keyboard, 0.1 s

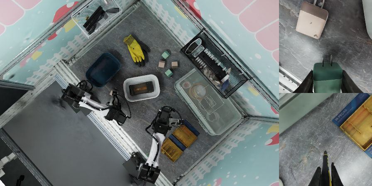R 204 1400 -98, 49 87 10, 3 9 -100, 16. L -168 1467 -5, 3 96 27, 99 0 -11, 42. Camera 1517, 0 100 5, 100 0 0

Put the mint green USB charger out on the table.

R> a1 f1 w1 k1 q1 l1 x3 L> f3 x4
